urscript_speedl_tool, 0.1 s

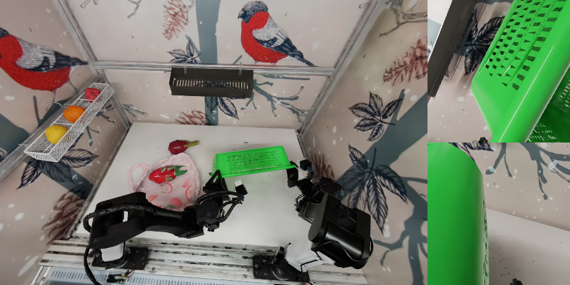R 341 650 410, -27 9 96, 95 -12 28, 20. L 23 603 333, 17 -1 99, 47 88 -7, 20. Camera 814, 0 77 64, 100 0 0

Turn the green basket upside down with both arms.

speedl(in_tool([0.000, 0.000, 0.000, 0.00, -0.01, -0.04]), a=5) # right
rq_move(208) # right
speedl(in_tool([0.000, 0.000, 0.000, 0.00, 0.00, 0.00]), a=5) # left
rq_move(255) # left
